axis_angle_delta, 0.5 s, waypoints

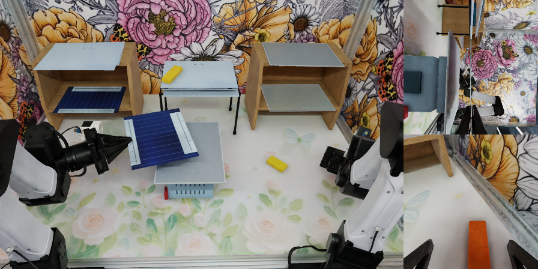R 335 -459 44, 77 -40 -49, -48 -88 -4, 88. L 278 177 181, 45 -90 0, 3 1 100, 3. Camera -246 11 664, 75 -3 -66, -3 -100 2

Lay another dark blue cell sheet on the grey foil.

right position: -0.3 -1.1 -2.8; rotation: -0.58 0.60 -0.55 3.1; gripper: 8.8
left position: 1.1 -4.9 -1.5; rotation: 0.02 -0.11 -0.99 13.5; gripper: 0.0
